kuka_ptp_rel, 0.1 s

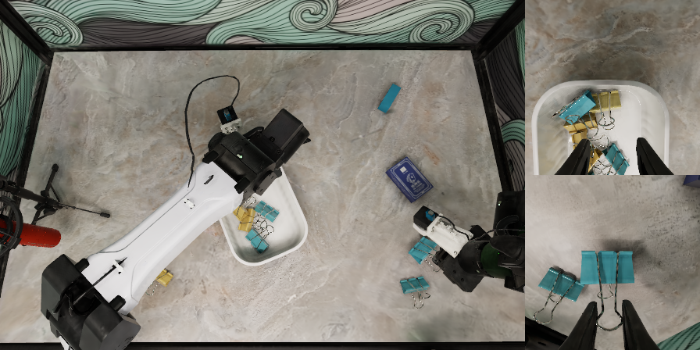R joints -17 76 49 -58 -7 -61, 215 -352 73, 10 8 -99, 69 -72 1, 20. L joints -42 124 111 -64 -19 -64, 387 30 112, 37 10 -92, 39 -92 6, 44. Camera 166 -4 753, 30 1 -95, 0 -100 -1

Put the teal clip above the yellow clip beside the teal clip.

R: PTP_REL {A1 0.06, A2 0.04, A3 -0.63, A4 0.67, A5 0.06, A6 0.27}
R: GRIP(0.0)
L: PTP_REL {A1 -0.06, A2 1.23, A3 2.02, A4 -1.22, A5 -0.13, A6 -1.20}
L: GRIP(45.1)
